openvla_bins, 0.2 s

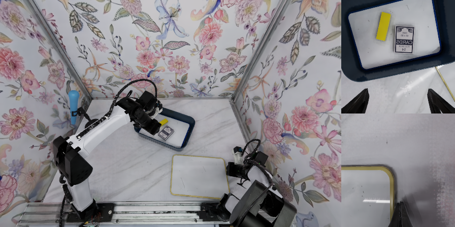R 318 301 766, -18 24 95, 97 22 13, 0. L -101 71 735, 20 39 90, 81 45 -38, 82. Camera 794, 0 -64 -77

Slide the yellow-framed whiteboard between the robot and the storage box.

128 133 122 124 127 125 0 128 128 128 128 128 128 223
